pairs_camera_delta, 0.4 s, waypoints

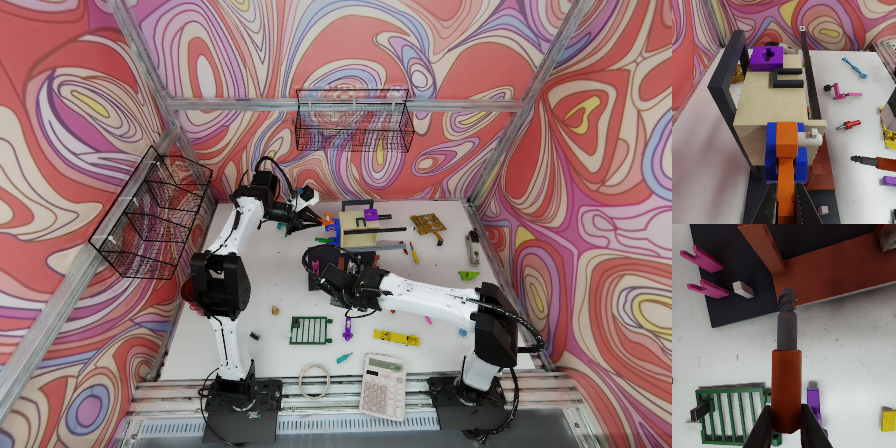R 30 213 814, -12 24 96, 97 23 6, 17. L -55 -8 832, 90 22 38, 8 77 -64, 10. Camera 890, 1 -64 -77

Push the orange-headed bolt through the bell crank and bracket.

R: position x=-21 y=-75 z=-47 rotation rx=+3.1 ry=-16.7 rz=+2.0 grip=-17 | L: position x=+0 y=+0 z=+0 rotation rx=+0.0 ry=-0.1 rz=+0.0 grip=-10
